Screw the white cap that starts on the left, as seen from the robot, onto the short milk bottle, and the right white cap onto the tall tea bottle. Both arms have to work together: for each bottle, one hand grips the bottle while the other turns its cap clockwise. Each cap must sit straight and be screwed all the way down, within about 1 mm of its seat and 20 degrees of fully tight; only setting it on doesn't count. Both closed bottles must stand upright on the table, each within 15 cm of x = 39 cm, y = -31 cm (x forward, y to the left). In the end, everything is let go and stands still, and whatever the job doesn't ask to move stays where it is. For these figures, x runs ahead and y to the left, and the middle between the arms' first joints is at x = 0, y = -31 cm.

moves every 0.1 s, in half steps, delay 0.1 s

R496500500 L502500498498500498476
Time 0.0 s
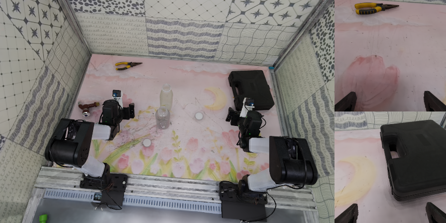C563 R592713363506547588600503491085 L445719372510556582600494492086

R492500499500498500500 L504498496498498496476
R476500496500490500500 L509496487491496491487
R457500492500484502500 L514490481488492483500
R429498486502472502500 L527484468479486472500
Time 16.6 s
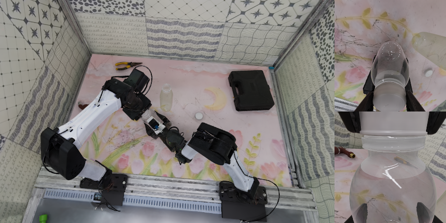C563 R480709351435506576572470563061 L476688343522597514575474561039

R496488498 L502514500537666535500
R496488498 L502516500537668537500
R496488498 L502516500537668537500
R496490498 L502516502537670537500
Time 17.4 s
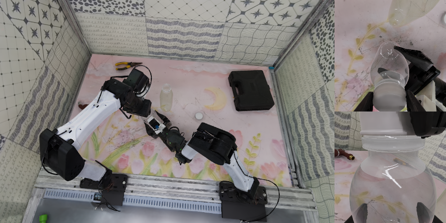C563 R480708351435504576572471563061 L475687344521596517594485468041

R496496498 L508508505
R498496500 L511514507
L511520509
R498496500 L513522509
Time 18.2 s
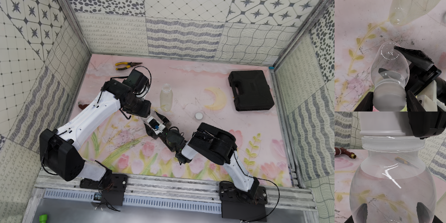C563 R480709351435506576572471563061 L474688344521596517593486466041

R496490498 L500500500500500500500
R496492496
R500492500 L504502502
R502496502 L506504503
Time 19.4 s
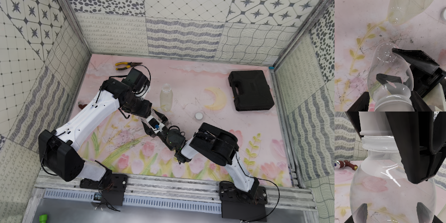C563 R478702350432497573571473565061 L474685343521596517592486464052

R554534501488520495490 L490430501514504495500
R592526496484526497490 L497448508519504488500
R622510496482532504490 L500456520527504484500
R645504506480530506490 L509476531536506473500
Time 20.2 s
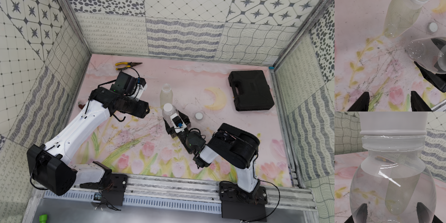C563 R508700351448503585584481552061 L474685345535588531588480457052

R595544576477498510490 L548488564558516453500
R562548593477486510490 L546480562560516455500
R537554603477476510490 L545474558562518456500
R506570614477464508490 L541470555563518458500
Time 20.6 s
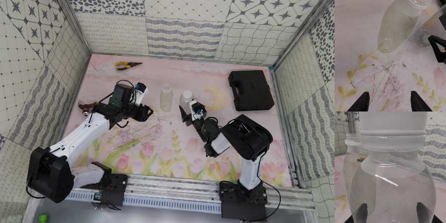C563 R525698367452501588587490548061 L478695351551575543582474449052

R488592611474458504490 L539464553563518460500
R475602603474454500490 L536462549563518464500
R472602593476452500490 L534466545562518469500
R478600566476460498490 L530466540560518471500
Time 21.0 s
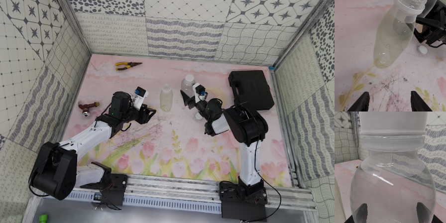C563 R525700389439496579579493561061 L481701355563557552575474439052

R484602544476468498490 L525462538560516473500
R491600513474478496490 L523460534560516475500
R496594500474486496490 L523460530560516477500
R502582496474494496490 L520460526558516477500
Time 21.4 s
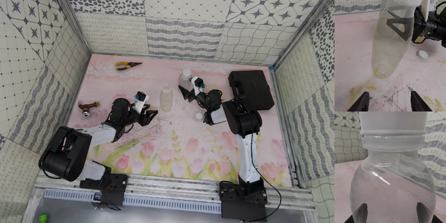C563 R523704398428495569569493572061 L484706359571542557569479430052

R506574497476498496490 L518458525558514479500
R508570501476500496490 L514456521559514481500
R510570501476500496490 L512454517559512483500
R510570501476502496490 L509452513553510483500
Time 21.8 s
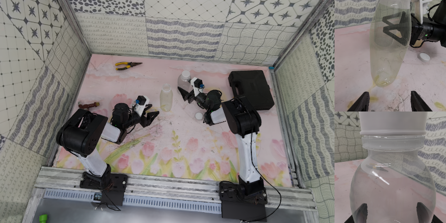C563 R522705397426496567567494574061 L485710361576529558564486424052

R508564501478502496490 L507452509545508486500
R508548501484502497490 L505448506537506489500
R506524501492502499490 L502450504527506492500
R504506502 L502460502522504494500
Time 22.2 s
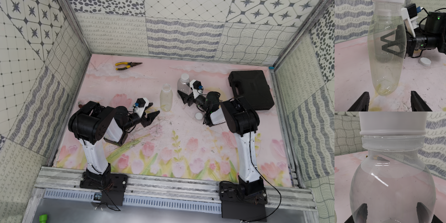C563 R522713397426503567567499574061 L486709363579517559561495421052

R504504502 L500470502516504495500
R504502502 L500474502512502495500
R504504502 L500478502510502497500
L500484502508502497500
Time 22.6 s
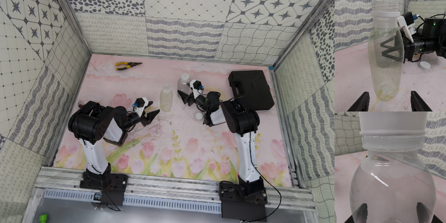C563 R522713397426503567567500574061 L487706363579513560560498420052

L500488502
L500490502
L502496502
hold
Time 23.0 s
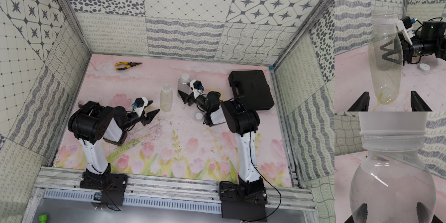C563 R522713397426503567567500574061 L487705363580511559560499420052

hold
hold
R500502498500500500524 L500500502500500500533
R500502498500500498524 L500500502500500500533
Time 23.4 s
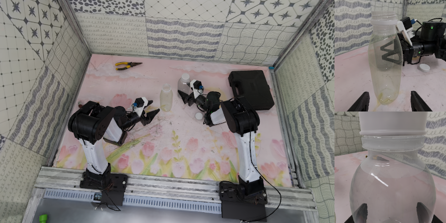C563 R522713397426503567567500574062 L487704363580510559560500420059

R505502494500500498522 L500500502500500500518
R509496489
R522492474
R533486461502498498500
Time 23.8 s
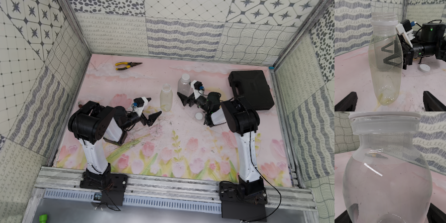C563 R524716396427506568568501573084 L487704363580510559560500420084

R540472450504498496500
R540448450509496491500
R528432457511496485500
R517436464510494477500
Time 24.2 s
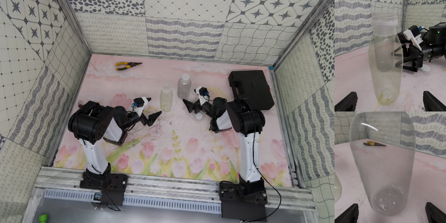C563 R532721389428514568570504572084 L487704363580510559560500420084

R504450472503492466500
R498466472498492458500
R498480472494492452500
R501492470490492449500
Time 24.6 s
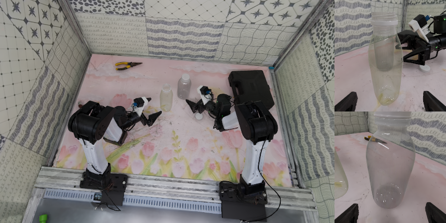C563 R535714385430526567568492573084 L487704363580510559560500420084

R501502466485490445500
R499502464485486443500
R495494464487482443500
R497488464489478443500
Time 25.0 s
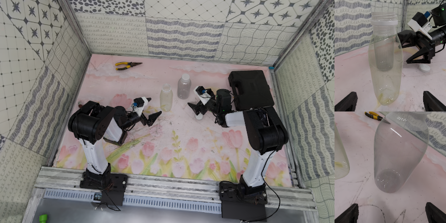C563 R537715382437547562562483576084 L487704363580510559560500420084

R501486462487474443500
R504486457485472441500
R506486453483468441500
R507486447483464439500
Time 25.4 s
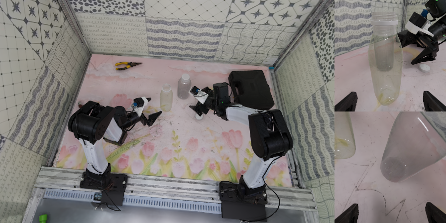C563 R538716379446567551548475584084 L487704363580510559560500420084

R509486441481458437500
R511486437479452438500
R514490435474446436500
R520500430468440434500
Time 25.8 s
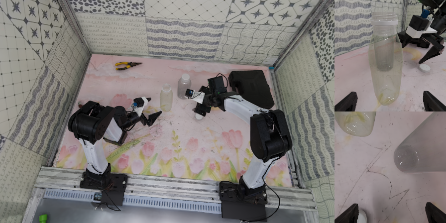C563 R539714375461584536524471593084 L487704363580510559560500420084

R526520424462436431500
R529528417458432431500
R531526417458434437500
R530514425461436445500
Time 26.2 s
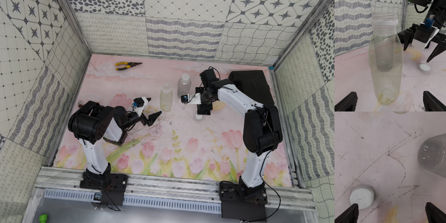C563 R541715370482597515490483598084 L487704363580510559560500420084

R525504438468448459500
R519498446473460470500
R514492457482474481500
R507490465487482489500
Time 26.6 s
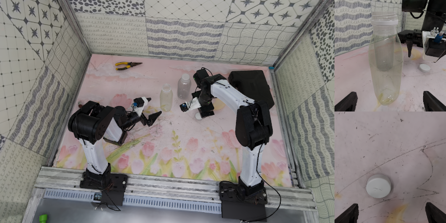C563 R543718365498600501467499595084 L487704363580510559560500420084

R500488474491488493500
R496488478494490495500
R494488480496492496500
R494488480496492496500
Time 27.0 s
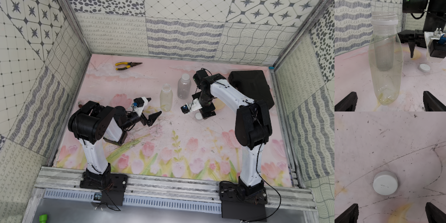C563 R545718364502600498464502593084 L487704363580510559560500420084

R495490484496494498500
R497490490
R500490496
R500492500
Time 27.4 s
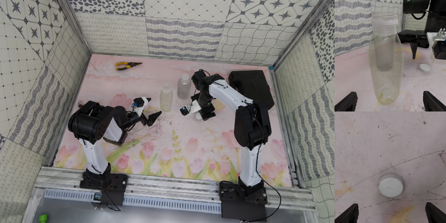C563 R544718361503600496461505592084 L487704363580510559560500420084

R498494502
R498494502
R498494502
R498494502
R498494502
R498494502
R498494502
R498494502
R498494502
R498496502
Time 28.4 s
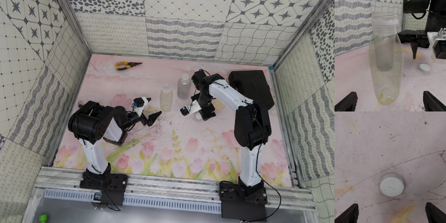C563 R544717361503600495461506592084 L487704363580510559560500420084

hold
hold
hold
hold
R498506500500500500475 L504500504
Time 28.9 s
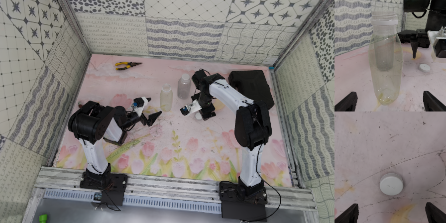C563 R544717361503600496461505592084 L487704363580510559560500420084

R498512500500500500475 L507500509
R496528498500500500486 L520502524
R496544496 L531504535498498498500
R495554492 L542506541500498496500
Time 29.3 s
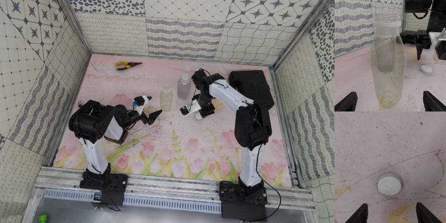C563 R544717362502600497461504592060 L488704366580509559559500419084

R499556492 L549508538
R500552496 L549508538499496494500
R502554496 L547502538501494492500
R501552494 L539500533501494492500
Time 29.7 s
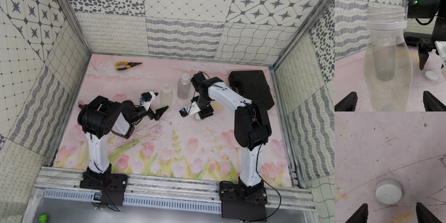C563 R543721362502600499460502592060 L496705372581508558558501418084

R503552490494502499500 L530496527503494492500
R505548488492502497500 L515490517503494492500
R505546486490502497500 L507488509503494494500
R505540488490502497500 L502488504502496496500
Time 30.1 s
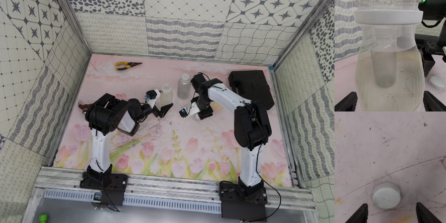C563 R543723363501600500460500592060 L501707376581506559559500419084

R505540488490502497500 L502488502502496496500
R505540488490502497500 L502490502
R505540486490502497500 L502488502
R505534488492502497500 L502490500
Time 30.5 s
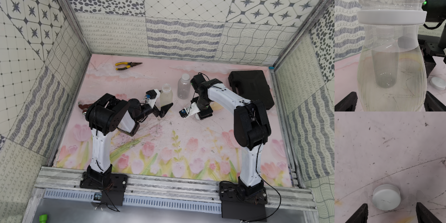C563 R543724362502600499461501592060 L501707376580506559560499420084

R503522490494502499500 L502490500
R502508496 L500492500
L500496500
hold
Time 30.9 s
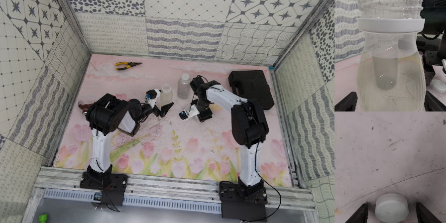C563 R543728361503600496461504592060 L501706376580505560560499420084

hold
hold
hold
R500500500500500500460 L500500500500500500460
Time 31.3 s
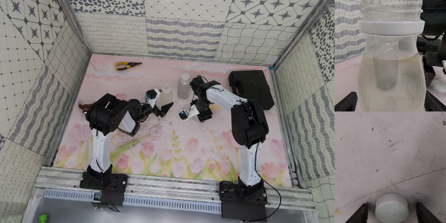C563 R543728361502600496461504592060 L501706376580504560560499420084

R500500500500500500460 L500500500500502500460
R500498500500500500460 L500500500500502500460
R500500500500500500461 L500500500500500500460
R500498500500500500461 L500500500500500500460
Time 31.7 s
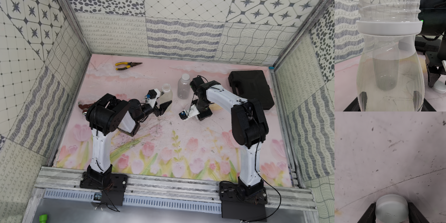C563 R543728361502600496461504592039 L501706376580504560560499420058

R500500500500500500461 L498500500500500500460
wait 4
R500496500 L500498500
R500492500 L502496500
R500474500502496500490 L506488497502500500490
R500454500 L512480497504502502490
R498414498506488501490 L524468494510502503490
R494374501510482503490 L537458489516504503490
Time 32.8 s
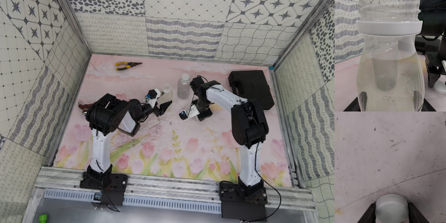C563 R543727360503600495461506592039 L502705376580504560560499420058

R492330501519474508490 L555456485523504506490
R492306495523468510490 L563460485525502508490
R492300483525464510490 L567466484525496512490
R496306472523460508490 L567472486525492512490
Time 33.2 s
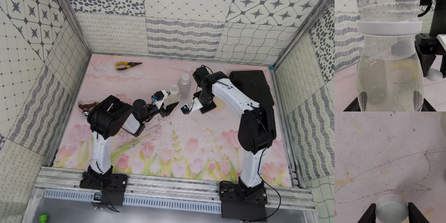C563 R542706362499600504453496588039 L511700372583500556556507417058

R495320464523458508490 L569482486521486514490
R497330460521458508490 L571490488519482516490
R494358458519458506490 L571502488514480517490
R491382463514460505490 L569512488512478517490
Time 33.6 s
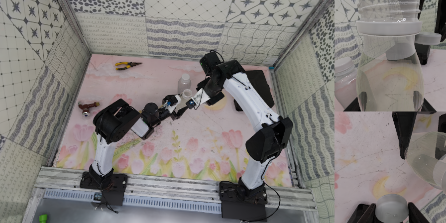C563 R541680360492598516440483578039 L524697367582499557556518419058

R487426467510464503490 L556520493508478517490
R486456473506470501490 L542530498503480516490
R478476482505476506490 L528538502500488518490
R469478491507480509490 L522544496498494518490
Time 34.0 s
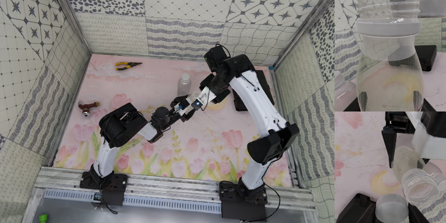C563 R543671357493598517430483570039 L532694365576496565564523426058

R465476493507484511490 L518542494498500518490
R465478493507486513490 L519538492497502516490
R467476495507486511490 L519532492499504514490
R474476498509490509490 L517522492501504510490
